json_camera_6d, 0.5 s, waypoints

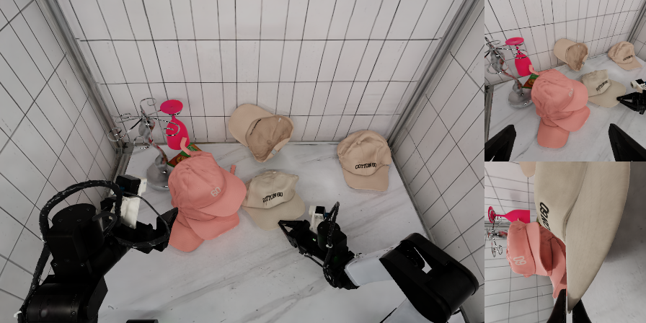R 127 198 891, -66 -31 68, 34 69 64, 5. L -186 94 598, 34 -42 84, 93 29 -24, 91. Camera 903, 0 -64 -77
{"right": {"position": [0.127, 0.198, 0.891], "rotation": [0.672, -0.650, 0.354, 0.335, 0.693, 0.638], "gripper": 0.005}, "left": {"position": [-0.186, 0.094, 0.598], "rotation": [0.141, -0.862, -0.487, 0.929, 0.286, -0.237], "gripper": 0.091}}

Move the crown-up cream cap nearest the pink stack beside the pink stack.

{"right": {"position": [0.080, 0.164, 0.920], "rotation": [0.959, -0.285, -0.010, 0.224, 0.729, 0.647], "gripper": 0.000}, "left": {"position": [-0.186, 0.094, 0.598], "rotation": [0.141, -0.862, -0.487, 0.929, 0.285, -0.236], "gripper": 0.091}}
